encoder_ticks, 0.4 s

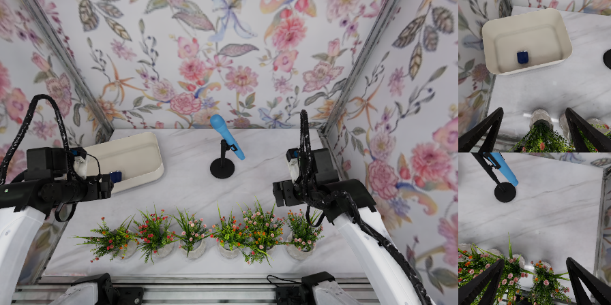R joints 12 61 64 -59 0 0, 262 -247 234, 55 11 -83, 20 -98 0, 94. L joints 10 62 65 -59 1 1, 268 349 236, 56 9 -83, 16 -99 0, 93. Camera -58 -59 794, 64 0 -77, -1 -100 0
2182,2740,2778,1374,2050,2053,94,2164,2749,2782,1381,2060,2059,93

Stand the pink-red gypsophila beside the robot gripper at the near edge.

done
